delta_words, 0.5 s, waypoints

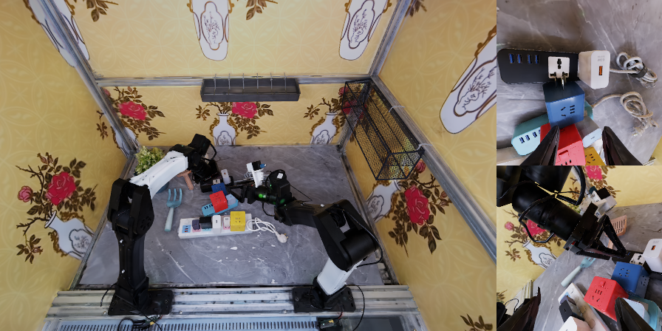R -57 689 478, -91 15 38, 39 62 68, 73. L -149 757 566, 35 91 22, 88 -40 25, 43. Camera 882, -1 76 65, 100 1 0

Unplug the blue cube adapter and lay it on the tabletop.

R right 7 down 15 away 8 tipnear 16 cw 16 tipright 2 open 9 L right 4 down 30 near 3 tipnear 9 ccw 3 tipleft 13 open 32
